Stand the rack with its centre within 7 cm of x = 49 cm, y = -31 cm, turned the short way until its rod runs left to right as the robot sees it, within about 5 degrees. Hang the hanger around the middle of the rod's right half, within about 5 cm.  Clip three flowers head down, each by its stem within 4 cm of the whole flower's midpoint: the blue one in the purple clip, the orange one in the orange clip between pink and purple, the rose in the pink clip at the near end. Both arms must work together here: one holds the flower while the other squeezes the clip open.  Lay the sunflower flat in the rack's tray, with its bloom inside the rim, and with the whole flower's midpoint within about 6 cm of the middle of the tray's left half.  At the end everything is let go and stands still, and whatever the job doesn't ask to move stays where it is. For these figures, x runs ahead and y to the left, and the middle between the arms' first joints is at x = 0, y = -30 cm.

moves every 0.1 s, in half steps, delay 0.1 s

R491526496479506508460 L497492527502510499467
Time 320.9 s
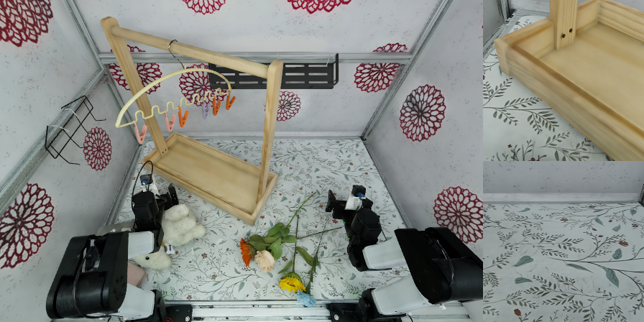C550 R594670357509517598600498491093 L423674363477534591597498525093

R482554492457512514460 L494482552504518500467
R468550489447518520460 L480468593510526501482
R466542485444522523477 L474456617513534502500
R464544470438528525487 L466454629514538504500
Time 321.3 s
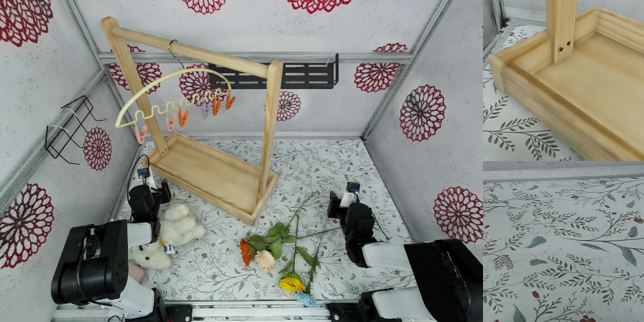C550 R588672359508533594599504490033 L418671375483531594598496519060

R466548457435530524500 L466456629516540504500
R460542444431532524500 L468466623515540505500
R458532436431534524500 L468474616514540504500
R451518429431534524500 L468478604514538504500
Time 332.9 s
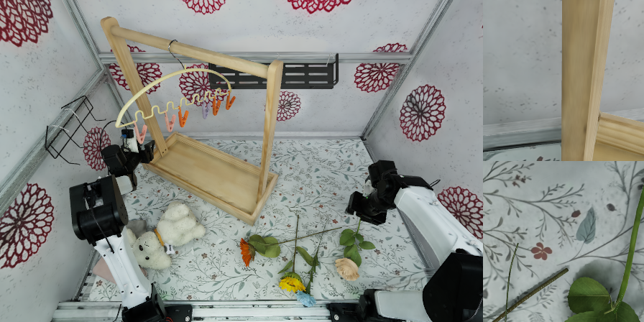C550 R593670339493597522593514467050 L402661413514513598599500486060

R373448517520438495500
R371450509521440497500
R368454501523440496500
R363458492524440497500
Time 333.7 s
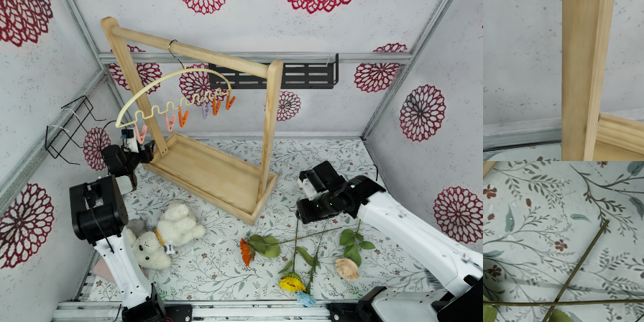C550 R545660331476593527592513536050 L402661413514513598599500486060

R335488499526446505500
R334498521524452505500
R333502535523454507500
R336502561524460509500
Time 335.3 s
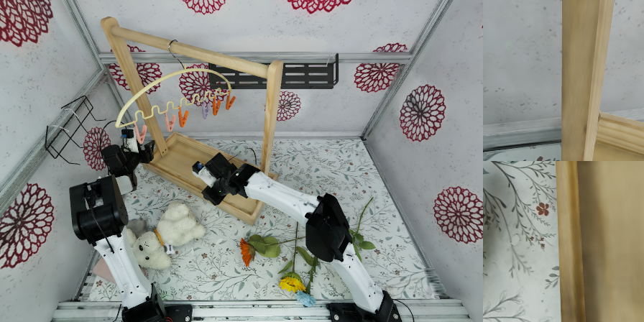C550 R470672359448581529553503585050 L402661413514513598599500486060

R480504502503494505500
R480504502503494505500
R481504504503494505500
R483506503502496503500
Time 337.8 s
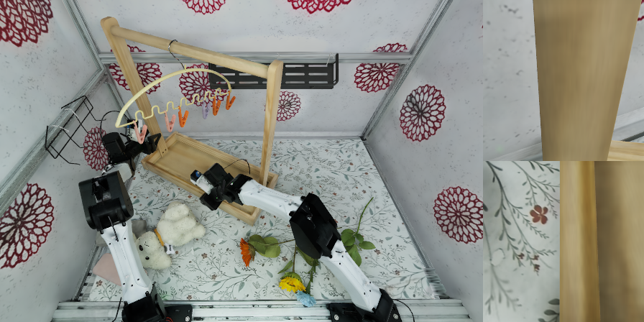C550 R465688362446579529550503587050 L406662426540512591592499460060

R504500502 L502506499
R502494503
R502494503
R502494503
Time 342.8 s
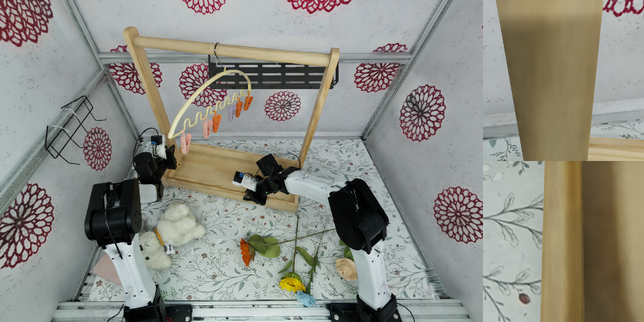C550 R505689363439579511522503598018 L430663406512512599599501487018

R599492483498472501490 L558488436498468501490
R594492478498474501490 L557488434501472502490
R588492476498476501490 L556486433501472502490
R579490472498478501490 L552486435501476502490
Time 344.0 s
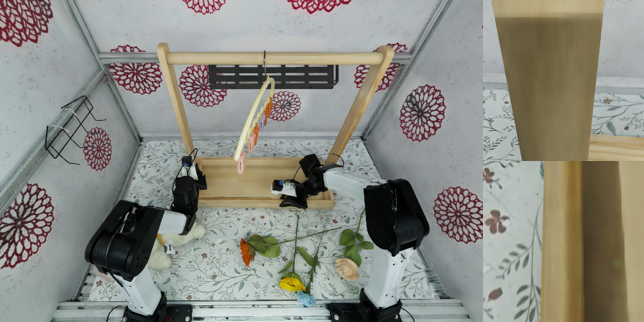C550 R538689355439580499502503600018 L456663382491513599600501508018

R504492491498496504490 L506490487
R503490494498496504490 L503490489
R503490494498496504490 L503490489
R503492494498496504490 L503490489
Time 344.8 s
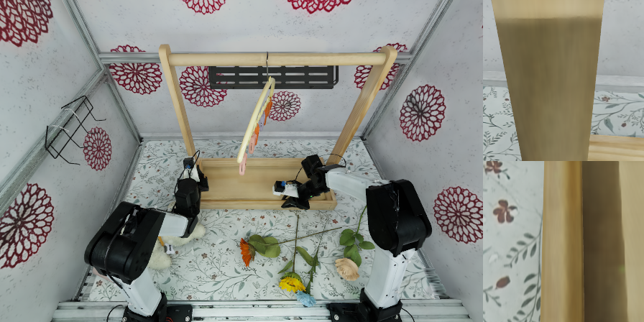C550 R540689354440580498500503600018 L457663380490513599600501510018

R496492500 L498490501
R494492501 L499490503
R494492501 L499490503
R494492501 L498490504
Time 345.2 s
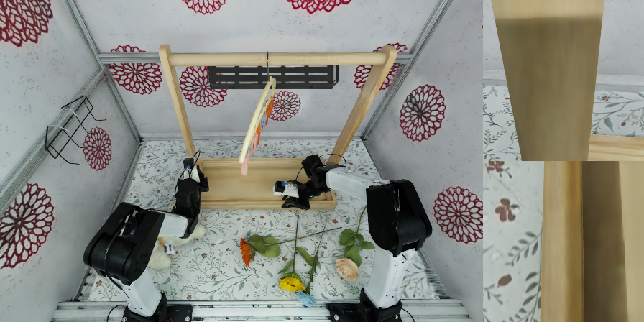C550 R540689354440580498500503600018 L457663380490514599600501510018

R494492501 L498492504
R494494501 L498492504
R494494501 L499492503
R494494501 L500492504
R494494501 L502492503
R494494501500500504534 L502492503502502503540
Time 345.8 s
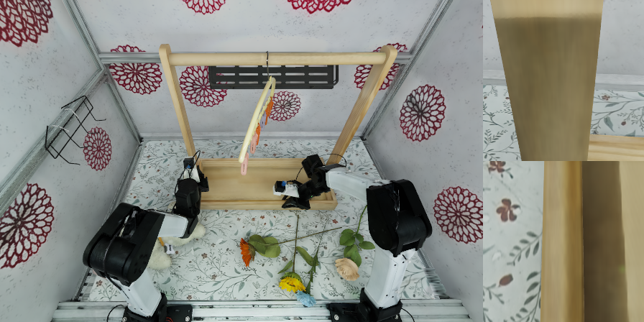C550 R540689354440580498500503600018 L457663380490514599600501510018

R494494501500500504534 L502492503502502503540
R498498501501500502526 L504494502502504499533
R513526495497502490500 L506506499499504494505
R520546491494504485500 L506514499496504493500
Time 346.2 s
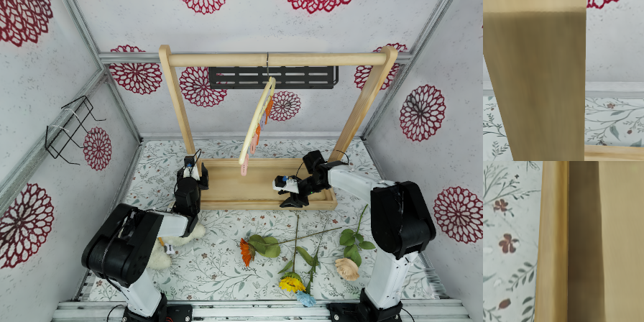C550 R537682356433574499498500600050 L457660380489511599599505511058

R520546491494504485500 L506514499496504493500
R520544491494504485500 L506514499496504493500
R516536495495502487500 L505514497497504495500
R512526500497502490500 L503514498
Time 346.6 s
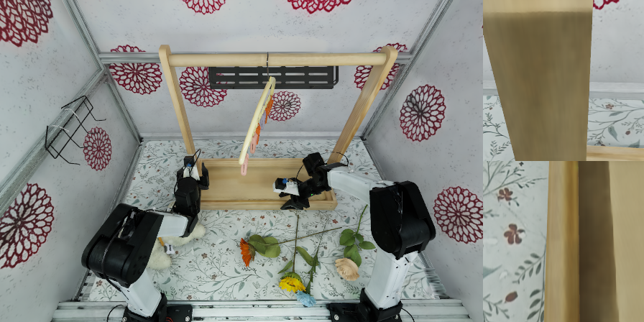C550 R538685354436577498499502600050 L457660380489511599599503510059

R507516500 L502514499
R507486496498500497500 L500510477
R507462489495500499500 L498508457497498502500
R510436489 L502502436
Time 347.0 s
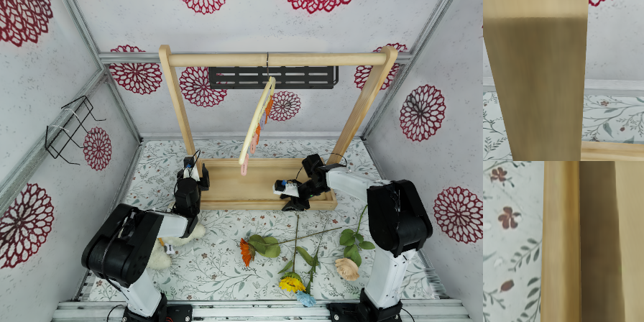C550 R539688354438579497500504600050 L457662379491513599600502509059

R512412497 L504488428500498500500
R514394504502508499500 L518486427498506497500
R517386502501516497500 L524490430493510492500
R518406487494534490500 L544482460486526480500
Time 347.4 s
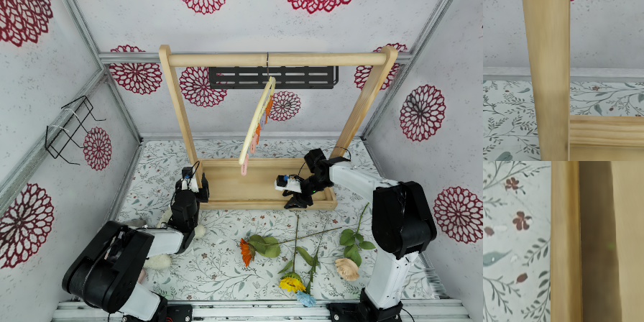C550 R541679354440580496502507600050 L459660367494513599600501506059

R520430474486550485500 L563474489480540470500
R520452463483560482500 L570462505476548463500
R519468457480566482500 L575450509475552457500
R515478454481568483500 L571442498472552456500
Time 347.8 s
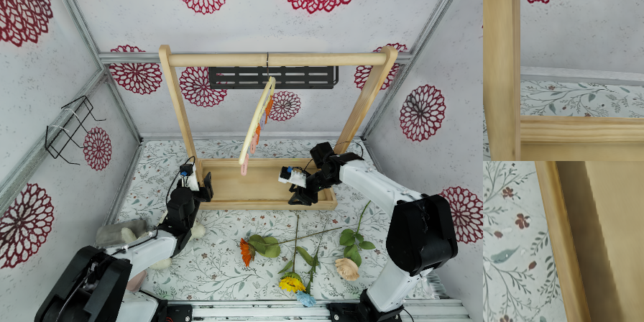C550 R544670350447585505529512595050 L468651366517517597598482486059

R517478458483570487500 L569438487471554454500
R521478460486572488500 L566432475469554455500
R520476463489574490500 L564426467467554456500
R521476460491574489500 L565418460467556456500
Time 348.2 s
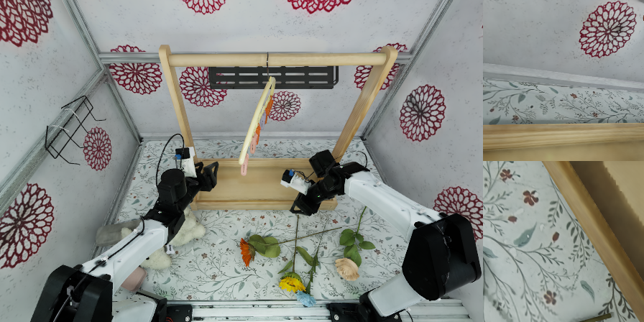C550 R547670343458590511559518579050 L476638365543520588585458468059

R521476457491574489500 L563410454469556458500
R525478455493574488500 L563404449469556458500
R528480449493574488500 L563400445470556460500
R532486444493576488500 L559392442468558461500
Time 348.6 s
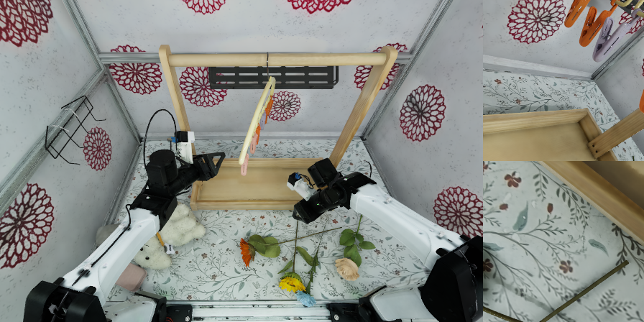C550 R549669336470594518583516553050 L485622361568517571563437455059

R535488445496576489500 L554390445466558462500
R536494446496578489500 L545392446464558466500
R538496445497578488500 L539402447460558468500
R538498443498578489500 L532406444458558471500
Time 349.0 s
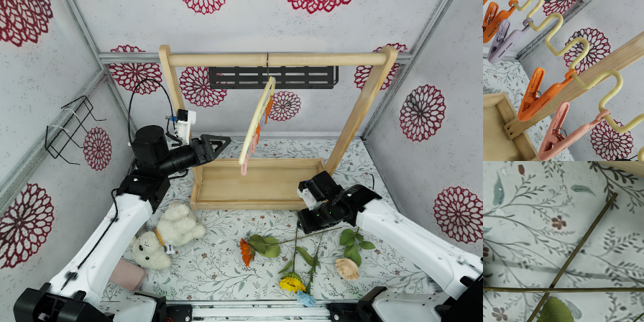C550 R554669327483596522597512521050 L491601355587508549536421450059

R539498440498578489500 L531402442457556474500
R541496439498578489500 L531412447463550480500
R541494439500578488500 L533424453469544486500
R541494439503576489500 L529450467474534492500
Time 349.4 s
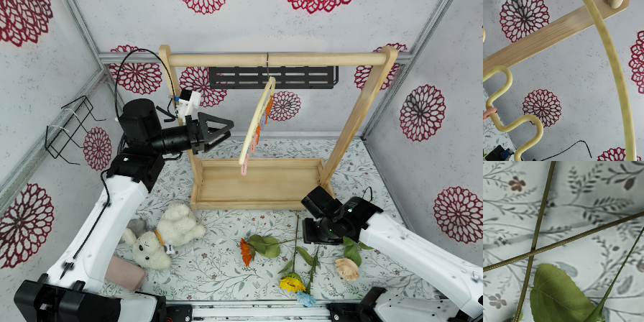C550 R558670317496597522599507487050 L495585348597502526514411456059

R542494441505574488500 L525468479481524495500
R538502454506560490500 L520488486485516497500
R533508469507544491500 L512498493490508499500
R526506485506528494500 L508500498496504500500
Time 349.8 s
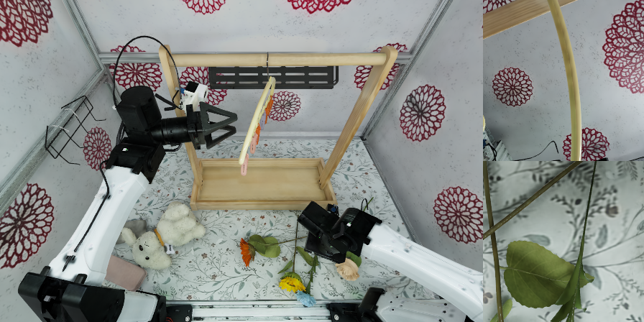C550 R562672309507598521591502459050 L498581345599501517507408462059

R519496496507516496500 L507500500
R511490503508508498500 L505500501
R511488503508504498500 L505500501
R511490503508502498500 L505498501
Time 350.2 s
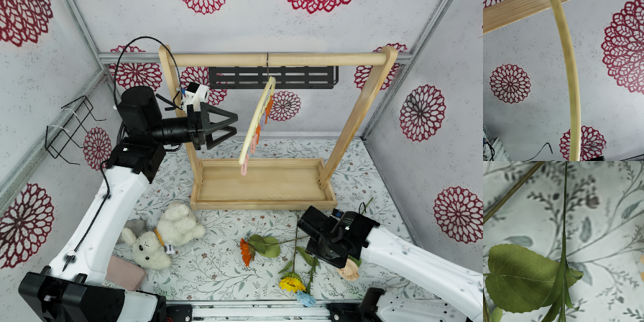C550 R563673308509598520588502453050 L498581345599501516507407463059

R511490503506500499500 L504498502
R510492501
R506496499
R504498500
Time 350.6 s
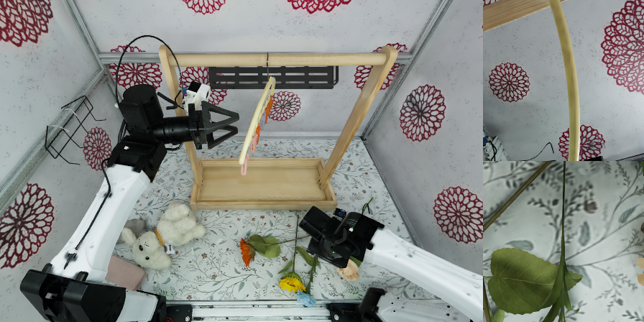C550 R564672308509597523588503453050 L499581346599501516507407464059

hold
hold
hold
hold
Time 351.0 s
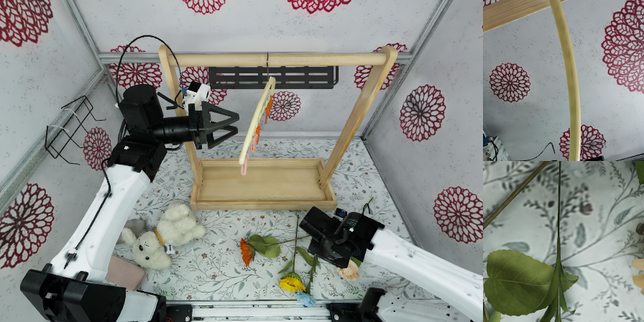C550 R565672308510597523588502453050 L499581346599501516507407463059

R492528514504500502480 L515498505500498500480
R485558525506502506480 L528496509498498501480
R489578529506502506489 L541494511498496501489
R489578532506502506500 L543494514
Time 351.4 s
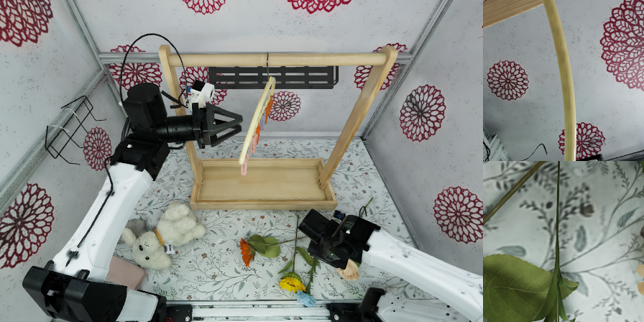C550 R565679308511597522588501453031 L503580345599502513506408462040

R490564534506502506500 L540496516497492499500
R489556532506500506500 L538494517497492499500
R495548526505500504500 L535494516497494499500
R499542519502500503500 L534492515
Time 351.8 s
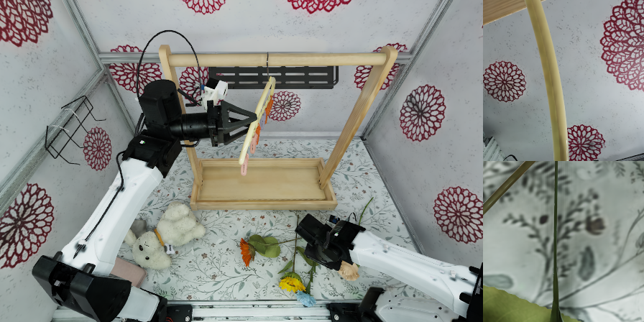C550 R566689310511597522588501452031 L510579346599502513507408462040

R497526515 L521496513
R495514515 L509500511497494499500
R493506511 L500502512497494499500
R496504509 L499500510
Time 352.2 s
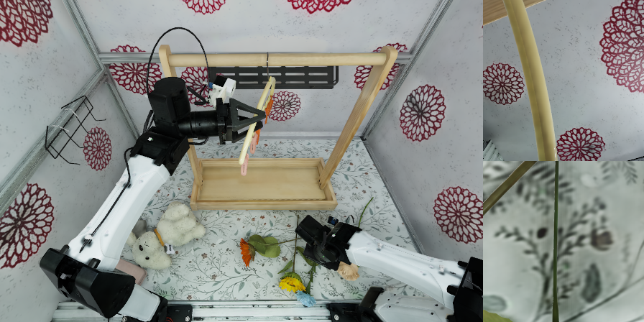C550 R566692312511597523588502452030 L513578346599502513507408462040

R497506506 L498500508
R499506505 L498500508
R498504504 L498500508
L499500505
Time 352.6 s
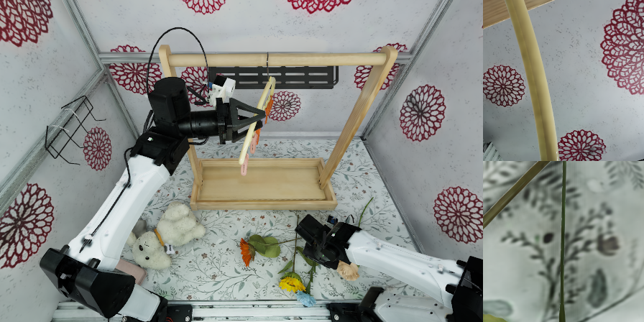C550 R566692312510597523588502452030 L513578347599502514507408462040

hold
hold
hold
R499500498500500500470 L500500500500500500460
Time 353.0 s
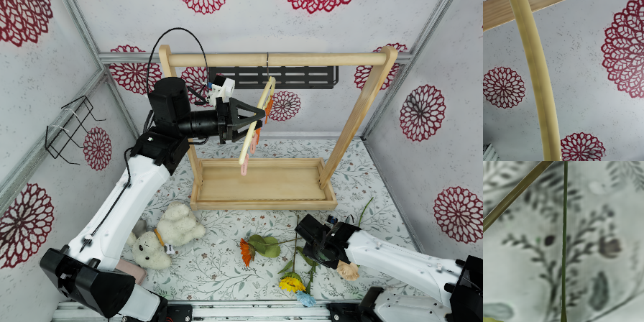C550 R566692313510597523588502452030 L513578347599502515507407463040

R499500498500500500470 L500500500500500500460
R499500498500500500490 L500500500500500500483
L500500500503500501494
L500500500503500501494
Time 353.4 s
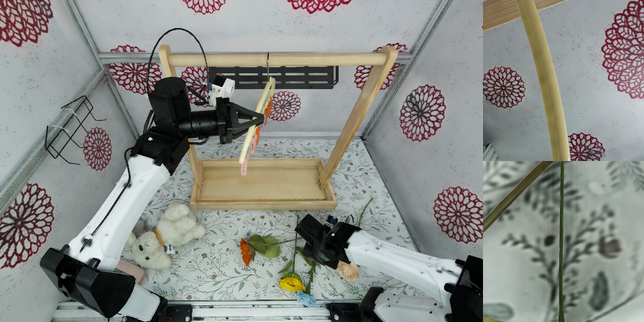C550 R566692313510597523588502452001 L513579347599502515507407464006

L499498498503500501494
L499498498
hold
L501498497
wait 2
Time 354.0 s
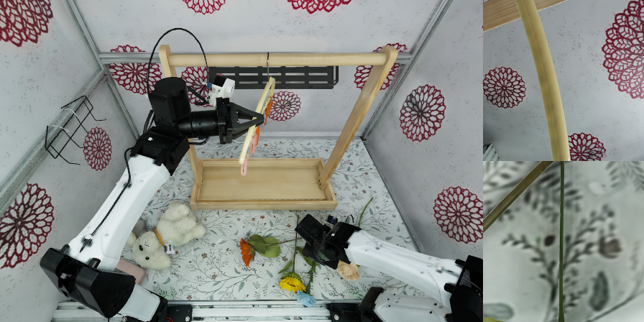C550 R566692313510597523588502452001 L513579347599502515508407464006

hold
hold
hold
R500490500 L507492505500496500494
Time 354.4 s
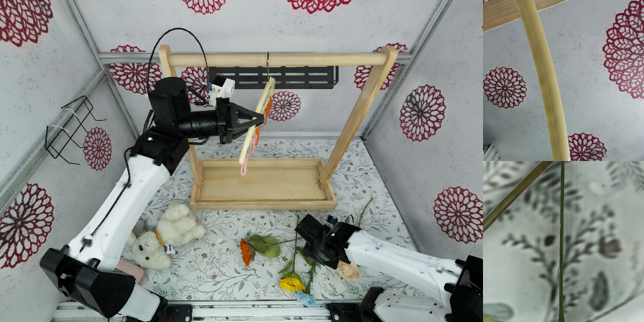C550 R566692313510597523588502452001 L513579347599502515508407464006

R500478500 L515488510500490500494
R500466500 L538488513500482500494
R498456504 L557492515502476499494
R494448506 L580494518503468498494
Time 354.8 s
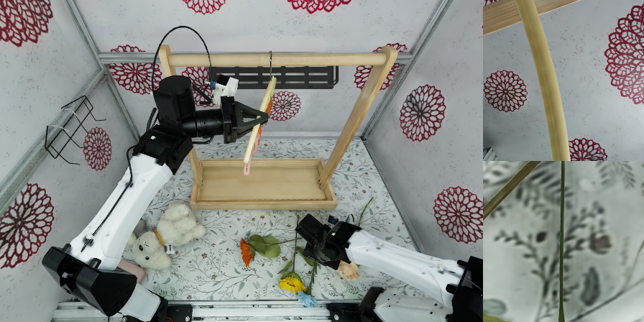C550 R566690312511597522588501452001 L518578347598504519510407465006

R498450504 L591494521503464498494
R498450501 L602494524503458498494
R500450500 L607494528502456499494
R500450500 L605496529502454499494
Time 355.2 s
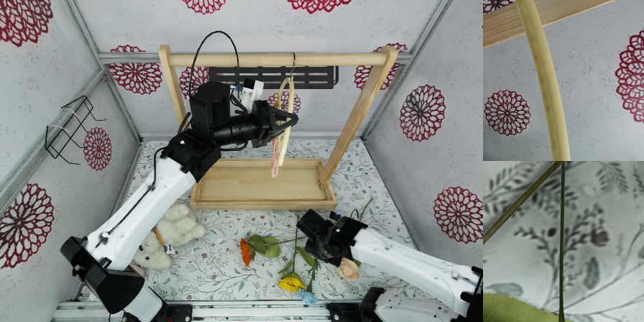C550 R566684313510597523588502452001 L537578347595504532516407466006

R500450500 L603498530502454499494
R501450497 L589498529502458499494
R501450497 L581498527502460499494
R502452499 L558496524501466497494
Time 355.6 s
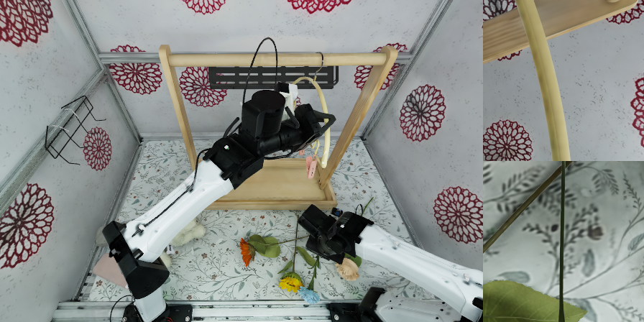C550 R566678313511597523588502452001 L556579348588505547522408468006

R502454499 L543494519501472497494
R502458499 L522502515501480497494
R502460499 L511510510501486497494
R502468499 L504508507501492497494
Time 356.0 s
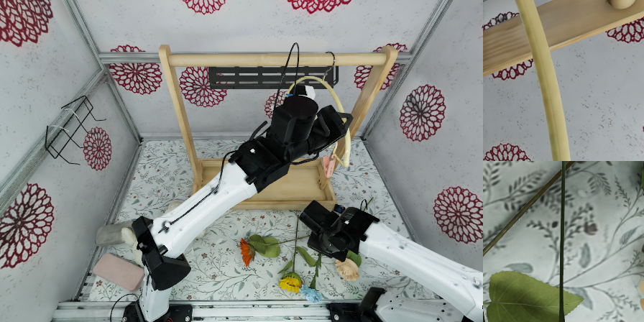C550 R566673313511597523588501452001 L562579349583504555525408469006

R500476500 L503508505501494497494
R500482500 L500506504
R499484503 L500508504
R498484504 L500506504
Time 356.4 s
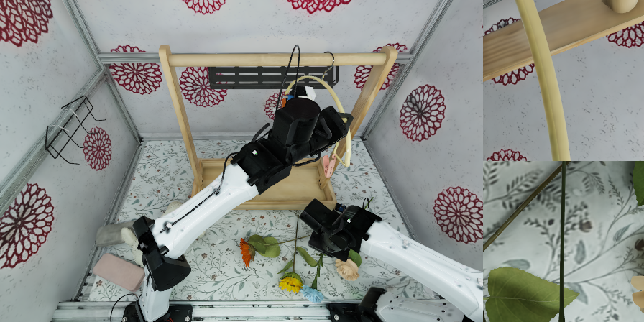C550 R566672312512597522588500452001 L562579349582504557526409469006

R496484505 L500506504
R498486504 L499506503
R499492503 L498506501
L497506499
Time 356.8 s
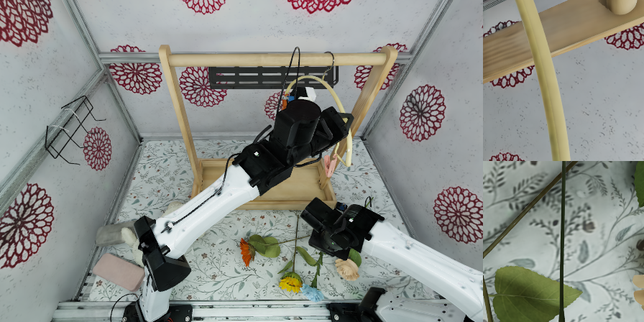C550 R566670313510597523588502452001 L563579350582502557525409468006

L496506498
L498506497
L498504497
L498504497
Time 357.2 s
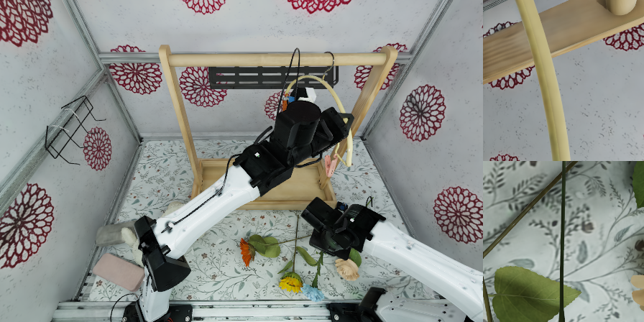C550 R566670313510597523588502452001 L563580350582502558524409468006

L496504498
L497504499
L499504498
L501504497
L501504497
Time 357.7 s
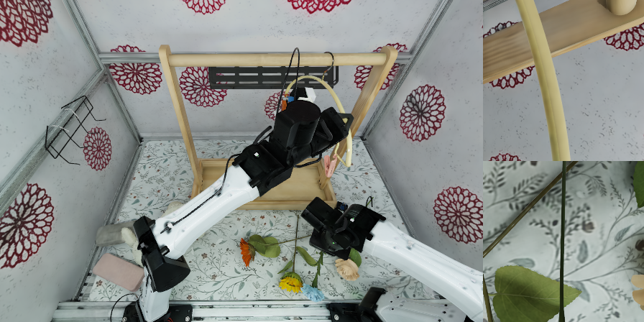C550 R566670313510597523588502452001 L563580350582502558525408468006

L500504500
L500504500
R494482513509494507500 L500504500497500502534
R488464523519490512500 L500504500498500501534
R482448545533482520500 L500498500500500500524
R477440560546478527500 L500482500506500494500
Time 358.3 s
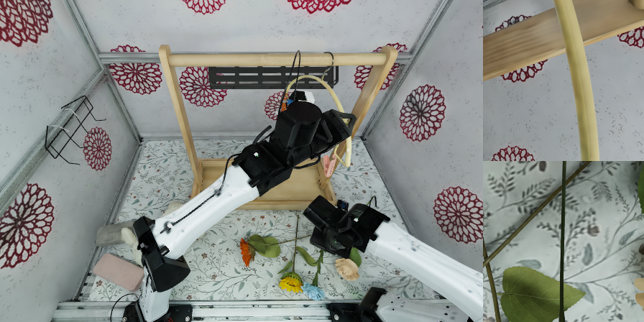C550 R565667314506596527589507455001 L562583350581508558528408473038

R478438573554476524500 L482474492509502492500
R478438580558474524500 L464470486508502490500
R479442587560476518500 L443472478509504492500
R479440591563476516500 L428464475510502489500
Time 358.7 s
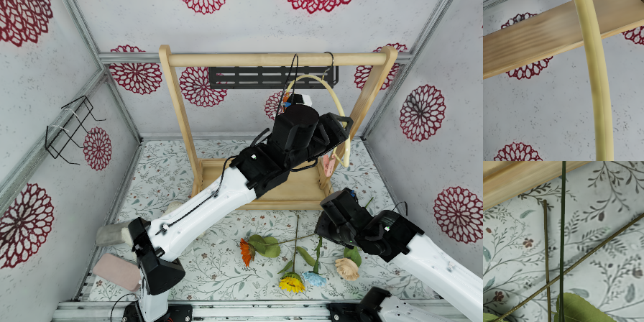C550 R564655324489584553590531469001 L559585348581509558529408474039

R472432598566476517500 L418460471513504490500
R469426602569476520500 L418460467515508489500
R468422607572474520500 L439480494531514501500
R464418609575474521500 L459500524547520509500
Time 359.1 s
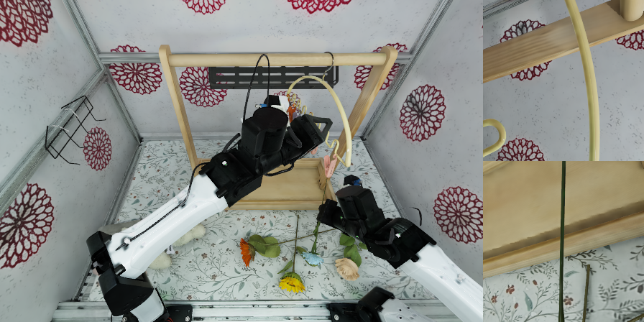C550 R563647336478565573589544487001 L544581344581506558527408471039

R464418609578472522500 L487528561561522520500
R466416608580470522500 L509550578566524526500
R471420605580472518500 L519560584572526527500
R475418600582474517500 L521572587575526528500
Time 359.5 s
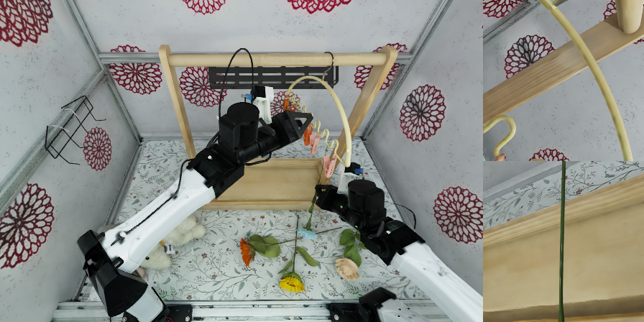C550 R563643351468540586585551508001 L540586357585501553534422448039

R479408598584478513500 L513580585576526530500
R486400594586484512500 L504574581579526528500
R490394594588492511500 L496574576581526524500
R493392590588500511500 L491578572582526521500
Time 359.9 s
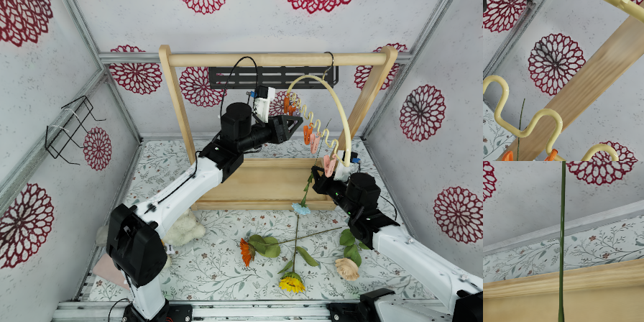C550 R562639367462514591582550527001 L538601373589500545538446425039

R494396585585506510500 L489584569582526521500
R496390581584510513500 L487588565579524521500
R497394574581514515500 L487578556573522518500
R498412564575518517500 L486562548566520514500
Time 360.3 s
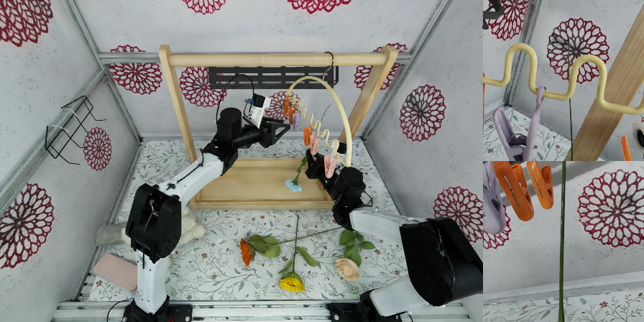C550 R561636383464487592582543538001 L535618386593499537535474410039

R491440547557514515500 L489538532554516510500
R484462535542510512500 L490526522542512505500
R483464510531506510500 L496512509532510502500
R488464495523502507500 L500506504522508501500
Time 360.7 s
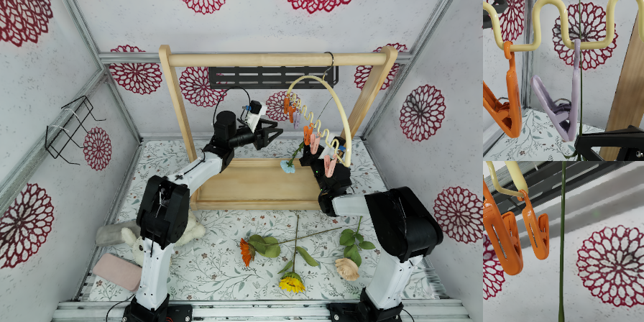C550 R559634392471470591583540540001 L533623391595497532532492406039

R495470487517502506500 L502506503516506500500
R496476489514502504500 L502506503512504500500
R494480490511500503500 L501510506510504501500
R492484491511500503500 L501512506509502499500
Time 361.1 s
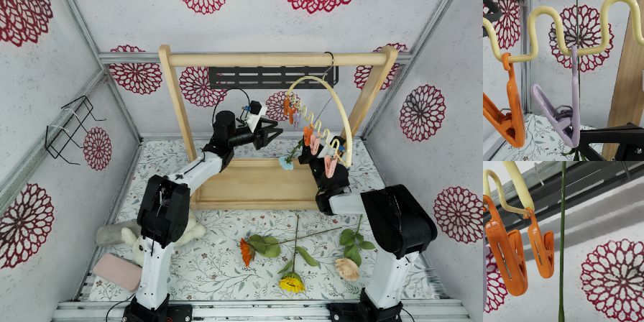C550 R560632392472466590583539540001 L533622390595496530530496405039

R492486491508500502500 L501512506507502500500
R494492494505500501500 L499510505
L498504501
hold
